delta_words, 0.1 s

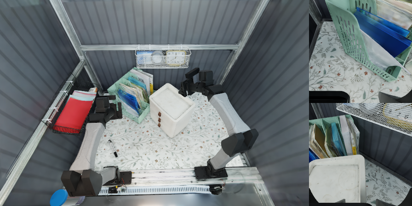R 183 585 561, -57 49 66, 77 1 64, 56. L -267 676 429, -2 68 73, 100 -2 5, 74. Camera 899, -1 79 62, 100 1 0

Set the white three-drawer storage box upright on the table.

R left 1 down 5 away 2 tipnear 1 open 1
